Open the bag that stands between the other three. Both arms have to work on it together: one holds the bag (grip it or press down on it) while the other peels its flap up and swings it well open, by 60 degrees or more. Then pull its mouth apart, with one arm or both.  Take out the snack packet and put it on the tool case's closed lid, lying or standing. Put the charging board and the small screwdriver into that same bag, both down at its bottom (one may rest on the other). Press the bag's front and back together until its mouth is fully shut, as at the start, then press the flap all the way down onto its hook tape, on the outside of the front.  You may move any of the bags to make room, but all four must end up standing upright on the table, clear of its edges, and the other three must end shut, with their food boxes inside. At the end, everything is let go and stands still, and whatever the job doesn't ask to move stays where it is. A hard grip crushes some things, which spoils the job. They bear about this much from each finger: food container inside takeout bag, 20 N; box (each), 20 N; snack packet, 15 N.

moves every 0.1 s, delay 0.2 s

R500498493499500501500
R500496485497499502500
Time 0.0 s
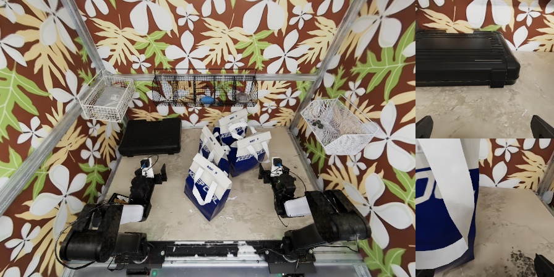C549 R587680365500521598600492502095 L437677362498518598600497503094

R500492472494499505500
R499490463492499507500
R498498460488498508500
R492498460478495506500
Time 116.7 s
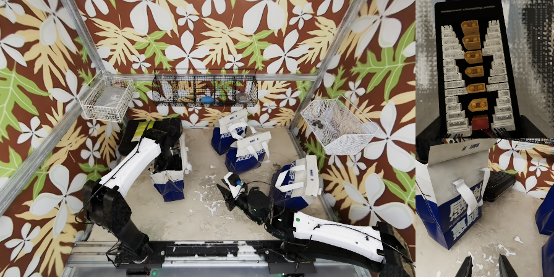C549 R517651326432523570571499570027 L463665343500600504599500516071

L501521490492502497500
L500518490492502498500
L500516489492502498500
L499514490492501498500
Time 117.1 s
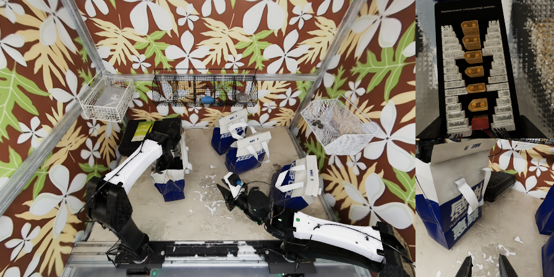C549 R517651326432523570571499570027 L463670343502600501599498515071

L499515489492501498500
L499516488492501498500
L499515487492501498500
L499514488492502498500
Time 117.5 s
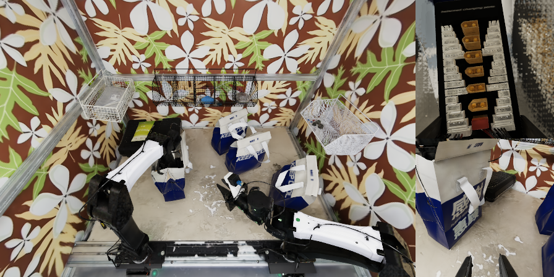C549 R517651326432523570571499570027 L463673343502600500599498515071

L498512489492501498500
L498510489493501498500
L498508488493501498514
L498507487493501499506
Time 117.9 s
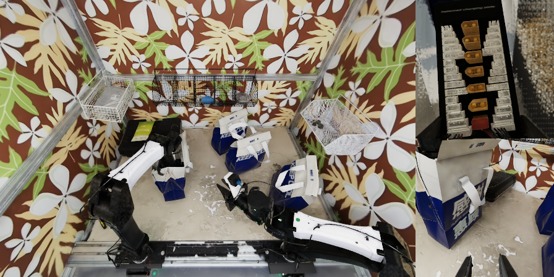C549 R517651326432523570571499570027 L464675343503600498599497515071

L498506487493501499500
L498506487493501499500
L498506488494501499500
L498506489494501499500
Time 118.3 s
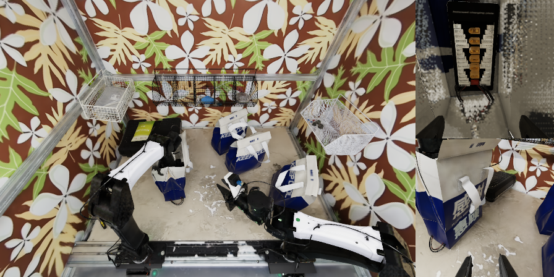C549 R517651326432523570571499570027 L464675343504600498599497515073

L499505489495501500500
L499505489495501500500
L499505489495501500500
L499505489495501500500
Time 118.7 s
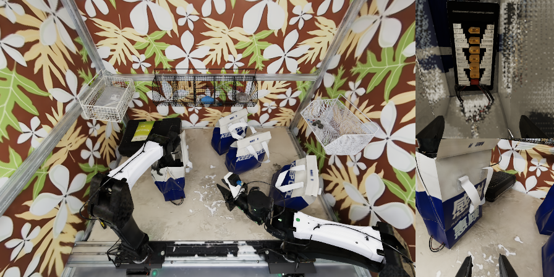C549 R517651326432523570571499570027 L463675343505600498599496515073

L499505489494501500500
L500505489494501500500
L500505489494501500500
L500505489494501500500
L500505489494501500500
L499500491496500501494
L499495493498500502494
L498486494501499503488
L498477499505499504488
L497461502510497505488
L496447506516495507492
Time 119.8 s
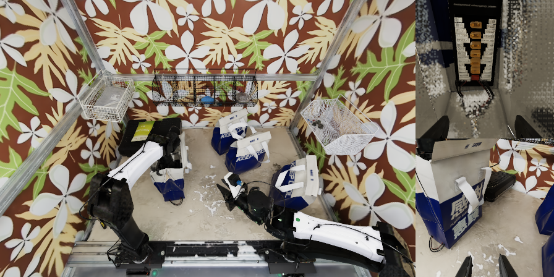C549 R517651326432523570571499570027 L463675341504600495599497515061

L495436503518495507492
L494433497517496507495
L492435492517496508500
L492437488517496508500
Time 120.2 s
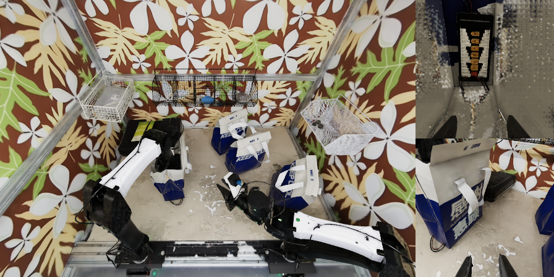C549 R517651326432523570571499570027 L464662344501600509599498515048

L490440486521496508500
L488442486524495508500
L479446486527493508500
L472448487528492507500
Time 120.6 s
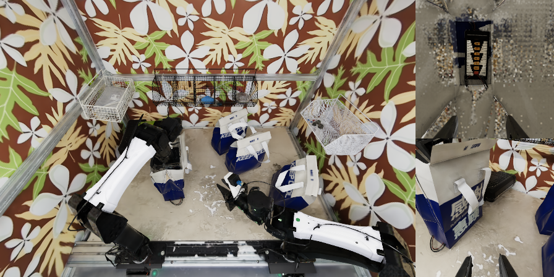C549 R517651326432523570571499570027 L465645341496596526599500514047

L462456488529490507500
L456464487529489507500
L466477494521491506500
L467486498516490504500
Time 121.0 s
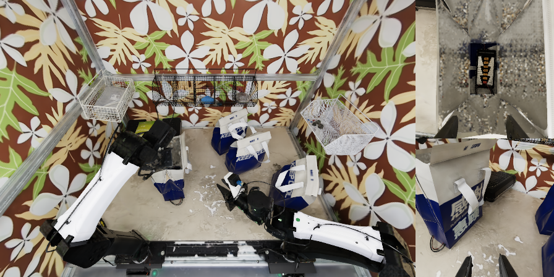C549 R517651326432523570571499570027 L458632336490587549598502518047

L465496502511489503500
L461503499508489503500
L458503497509490502500
L459502497510492502500
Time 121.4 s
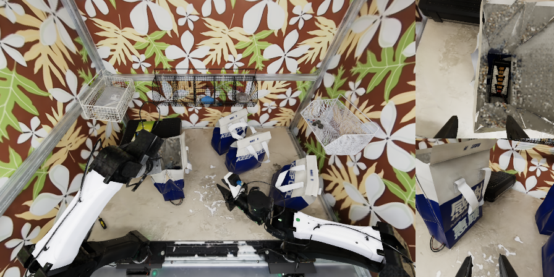C549 R517651326432523570571499570027 L448631332482581556596504526047

L459505497509493502500
L473501500508496501500
L476502501508498501500
L474504502508498501500
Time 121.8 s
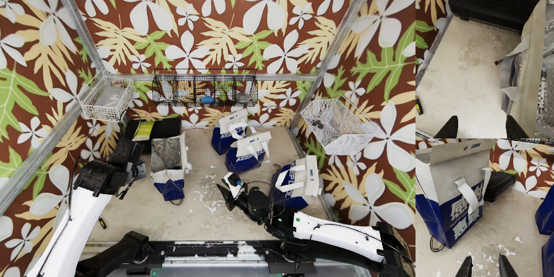C549 R517651326432523570571499570027 L433636329472578556592505539047

L465508499508496501500
L475502501508498501500
L477501503508500501500
L475502503509500502500
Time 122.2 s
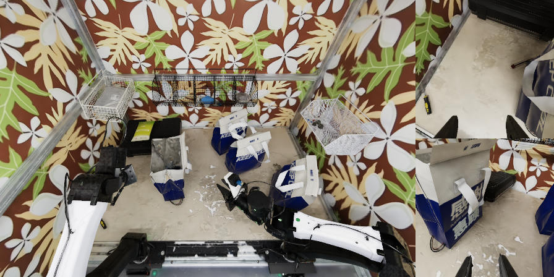C549 R517651326432523570571499570027 L422641326467577554588505547047

L466507500509497502500
L477502503508500503500
L480502504509501504500
L479504502510500504500
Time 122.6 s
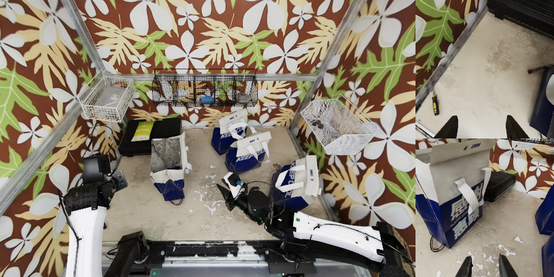C549 R517651326432523570571499570027 L411647322463577552584503554047

L472511496509497504500
L473513493508497504500
L477514494508499505500
L479515494508499505500
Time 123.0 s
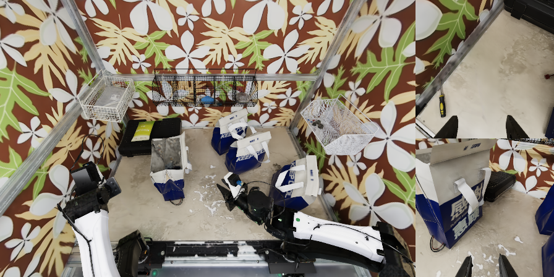C549 R517651326432523570571499570027 L404654318459576551580502560047

L482518492507499506500
L483518491507499506500
L485519489507499507500
L488508496507501507500
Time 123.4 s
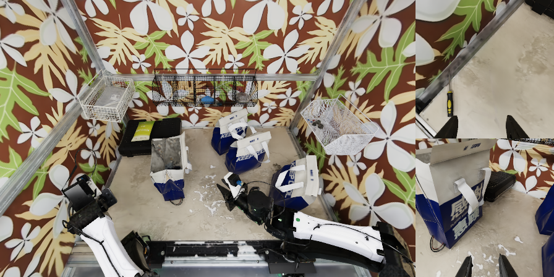C549 R517651326432523570571499570027 L398664312456575549575501566047

L488509495506501507500
L486511494506500508500
L484518488506498507500
L487512493505500507500
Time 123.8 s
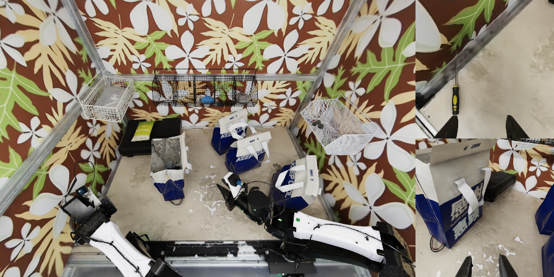C549 R517651326432523570571499570027 L395673306453574548572500570047

L487506496505502508500
L487502499505503509500
L488503498505502508500
L489501499504501508500
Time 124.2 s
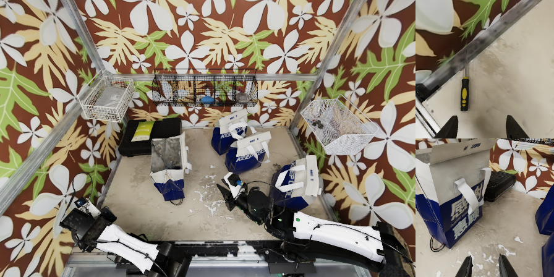C549 R517651326432523570571499570027 L392682301451574546568499573047

L490498501504502508500
L490496501503502508500
L490496501503502507500
L491496501503502507500
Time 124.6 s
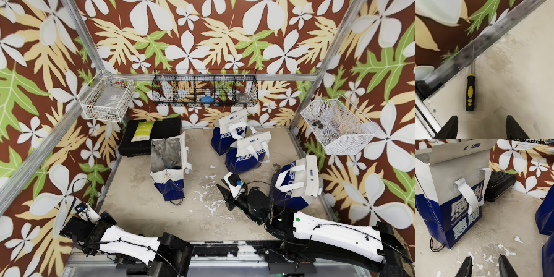C549 R517651326432523570571499570027 L391686298450573546566499575047

L491497501503501506500
L492498501503501506500
L492496502502501506500
L493494503502502505500
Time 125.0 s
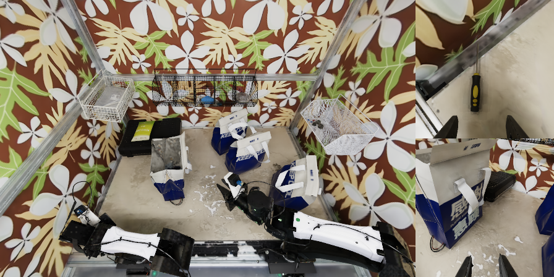C549 R517651326432523570571499570027 L390688297448572546566499575047

L493491504502502505500
L493491504502502505500
L493491504502502505500
L493490504503501505500
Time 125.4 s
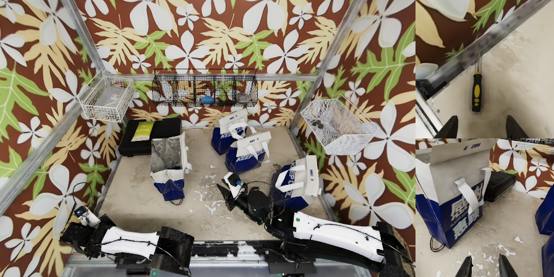C549 R517651326432523570571499570027 L389689296448572546566499575047

L494492504502501505500
L496493503502501504500
L498495502
L499497501
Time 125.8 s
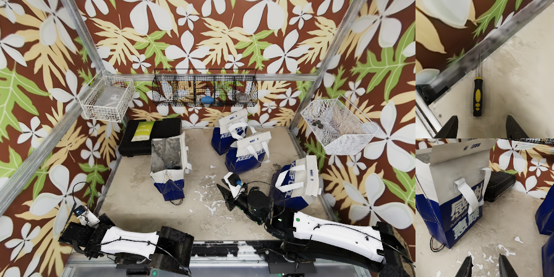C549 R517651326432523570571499570027 L388688297446570548567500575047

hold
hold
hold
hold
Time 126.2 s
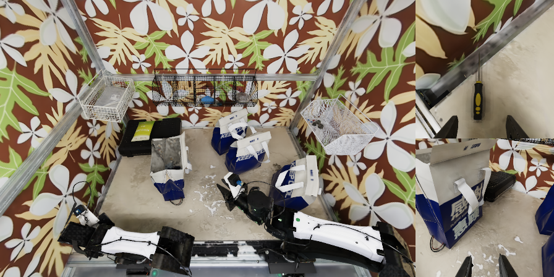C549 R517651326432523570571499570027 L388687297445568549567501574047

L500504499
L499508500
L497519500499500499495
L495528500499501499495
L496524500
L494520500
L491515501501501503500
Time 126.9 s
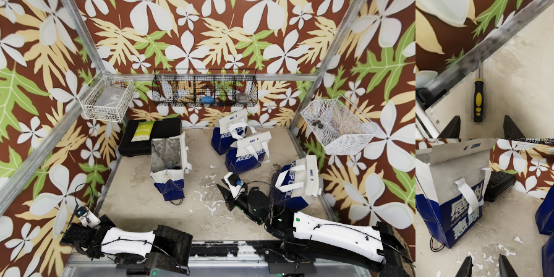C549 R517651326432523570571499570027 L387693297447569548567500574043

L492517501
L495513501
L495508502
L495506503500501503500
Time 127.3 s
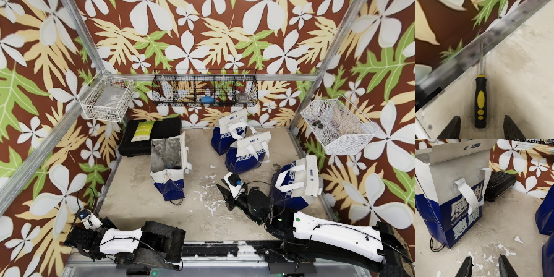C549 R517651326432523570571499570027 L386699297447570549567499574043

L497510502
L499512502
L499511501
L499510501
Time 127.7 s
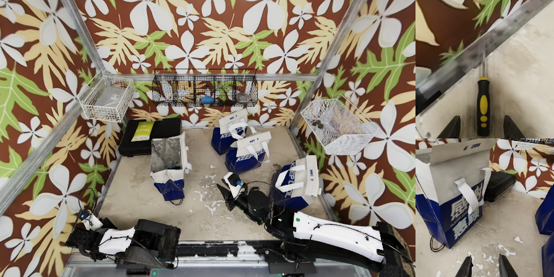C549 R517651326432523570571499570027 L385701297446568549568500574043

L499509501
L500508501
L500506501
L500504500
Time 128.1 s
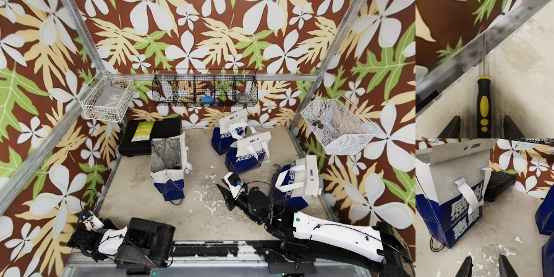C549 R517651326432523570571499570027 L384704298446568549568500574043

L501504500499499499495
L502505499499499499495
L503505499499499498490
L502505498499499498490
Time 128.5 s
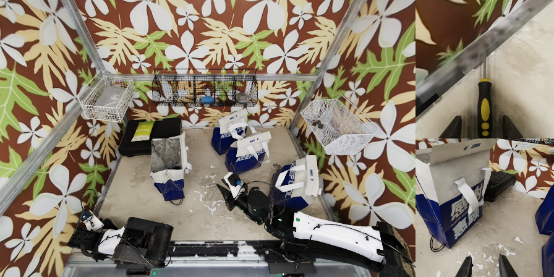C549 R517651326432523570571499570027 L384704298445567550568501573040

L501503499499499498490
L501503499499499499490
L500501499500499500490
L500500499500499500490
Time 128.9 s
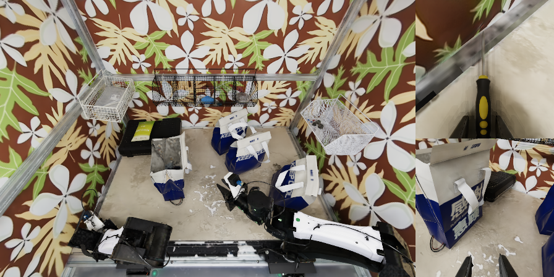C549 R517651326432523570571499570027 L384705298446568549568501573025

L500500500500499500491
L500500500500500500492
L500500500500500499493
L500500500500500499495
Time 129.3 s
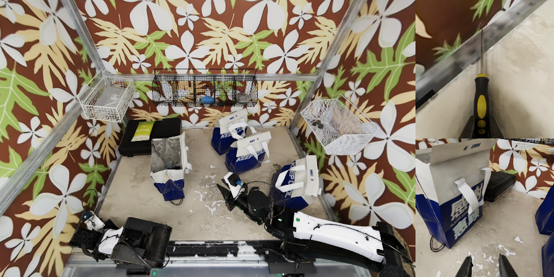C549 R517651326432523570571499570027 L384705298446569549568501574015

L500499500500500500495
L500499500500500500505
hold
hold
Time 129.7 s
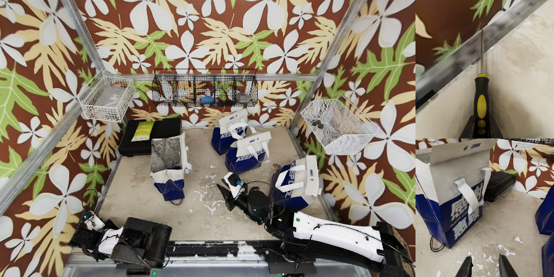C549 R517651326432523570571499570027 L384705298446569549568501574015

hold
L502494500
L503488500
L507473501
L508459502
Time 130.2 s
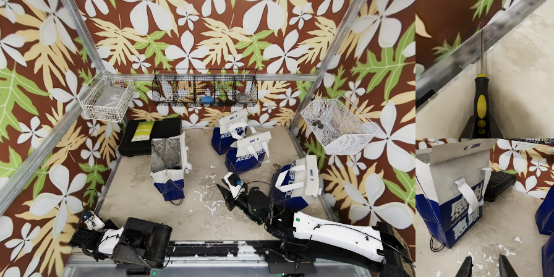C549 R517651326432523570571499570027 L385705298446569549568501574015

L513448509500503499500
L519448514499505495500
L525451522498508492500
L526450526497508491500
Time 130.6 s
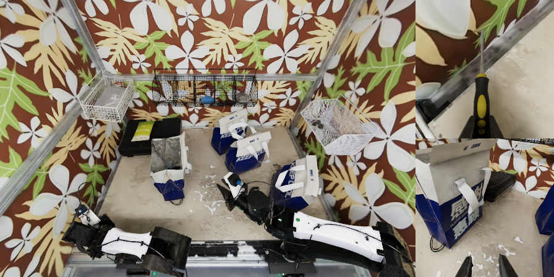C549 R517651326432523570571499570027 L385689300443564551569505572015

L525447528497508493500
L521445527497507494500
L519446526496506495500
L517445525496505495500
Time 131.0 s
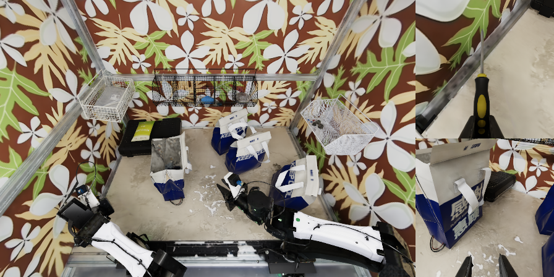C549 R517651326432523570571499570027 L392669311453566558580503560015

L522447524496506496500
L526450521497506497500
L536456517496506498500
L542460513496505498500
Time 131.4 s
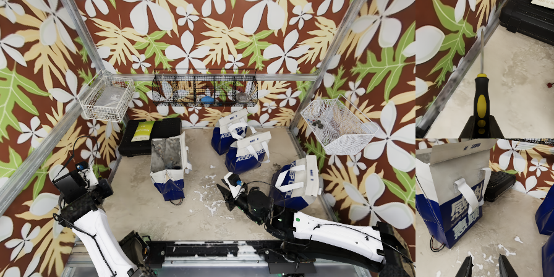C549 R517651326432523570571499570027 L399649323463569562587501550015

L541470507496503498500
L535479501496500499500
L531485498496498499500
L520489497497496500500
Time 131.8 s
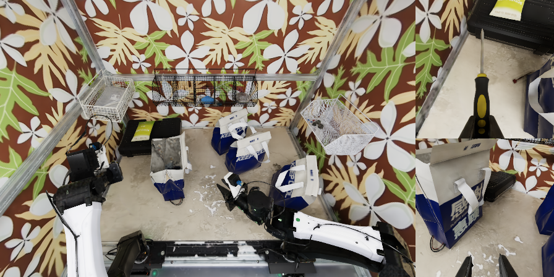C549 R517651326432523570571499570027 L415636330474570566593500536015

L519486499498496500500
L522485500498496501500
L530481503499499501500
L521485502
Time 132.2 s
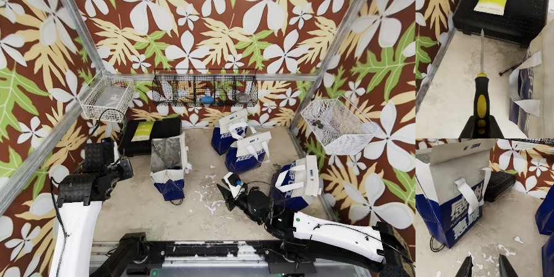C549 R517651326432523570571499570027 L425632331478573564595500532015

L518487501499496501500
L522487502499497501500
L530483504500500501500
L520487503
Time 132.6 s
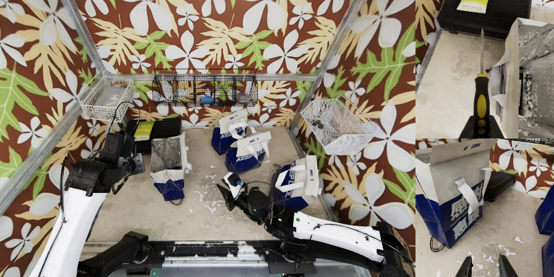C549 R517651326432523570571499570027 L437628333482575563596501527015

L518494503497497502500
L520499504495498502500
L526499506494500501500
L517501504496499501500
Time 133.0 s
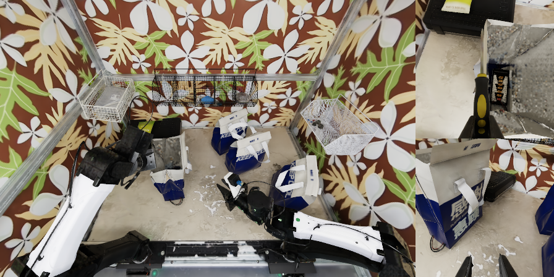C549 R517651326432523570571499570027 L448625335485577562597500523015

L512501502497498501500
L510501501497499501500
L512500502
L510501503497500501500
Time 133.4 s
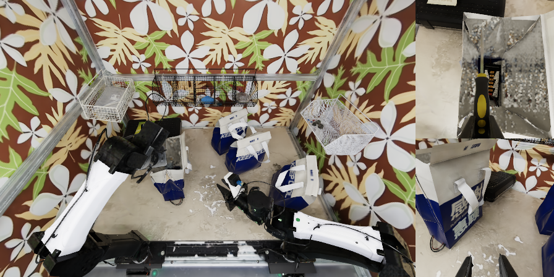C549 R517651326432523570571499570027 L456626337487581558598501520015

L508502502
L506500502
L507501501498500501500
L507500502
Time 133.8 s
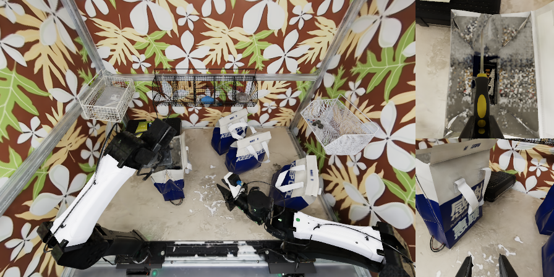C549 R517651326432523570571499570027 L460627338487582556598502520015

L507501502498500501500
L506501501
L503500500
hold
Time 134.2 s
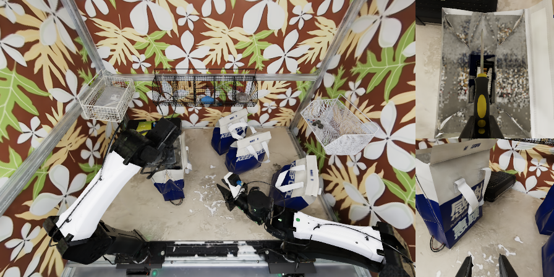C549 R517651326432523570571499570027 L462627339488583554598502519015

hold
hold
hold
hold
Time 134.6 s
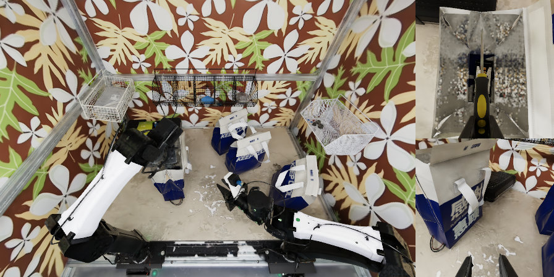C549 R517651326432523570571499570027 L463627339488583554598502519015

hold
hold
hold
hold
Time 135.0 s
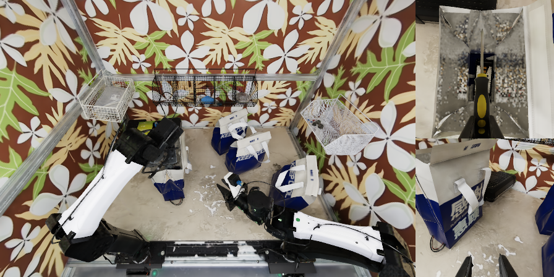C549 R517651326432523570571499570027 L463627339487584553598503519015

L499504501498500499500
L499507502495500499500
L498519505489501498500
L499529507483501497500
L499539507478502495500
L502546504475504494500
L503551501475505493500
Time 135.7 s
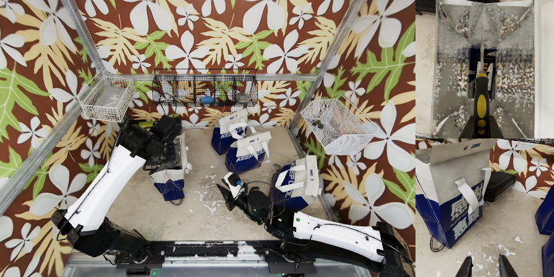C549 R517651326432523570571499570027 L462632341487588545598503522015

L505552500476505492500
L506538499483505492500
L508536501487505491500
L508539502489504490500
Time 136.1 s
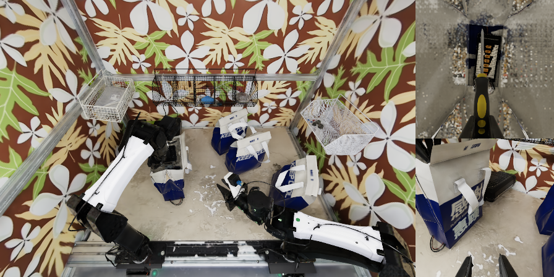C549 R517651326432523570571499570027 L460646343491597522598504522015

L506534501491504492500
L507537503494503493500
L508539504497503493500
L506531503498503494500
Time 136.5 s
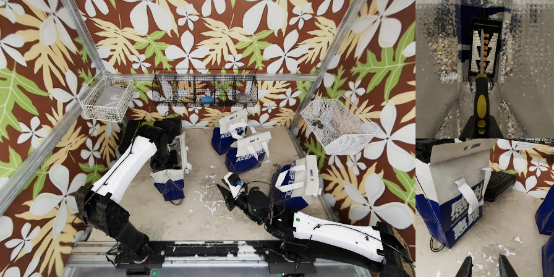C549 R517651326432523570571499570027 L461656343497599511598501520015

L505529504500502494500
L506527506502502494500
L505527502501502495500
L504523502501502495500
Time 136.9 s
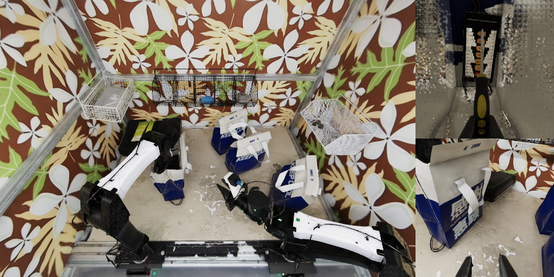C549 R517651326432523570571499570027 L462667343500600507598499519015

L504518504502501495500
L503517503502501495500
L502514501501501496500
L502512500501501496500
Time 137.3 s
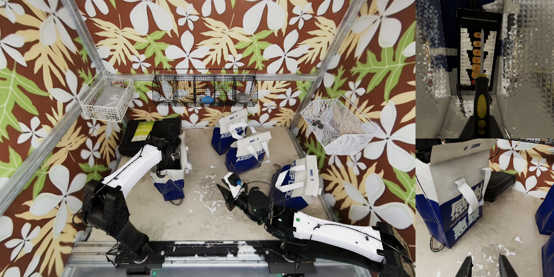C549 R517651326432523570571499570027 L463674343501600507598497519015

L501510500501501497500
L501511499500501497500
L501510499500501497500
L501509498500501497500
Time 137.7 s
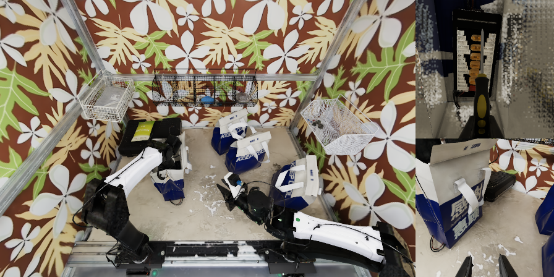C549 R517651326432523570571499570027 L463678344502600508598496519015

L500509498499501497500
L500509497499501497500
L500507497499501497500
L500506496499502498500
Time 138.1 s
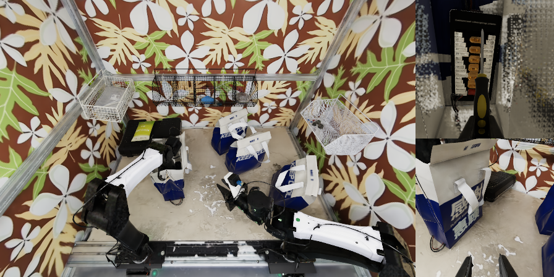C549 R517651326432523570571499570027 L463680344503600509598495519015

L500505496498502498520
L499505495498501498520
L499505495498501498513
L499505495
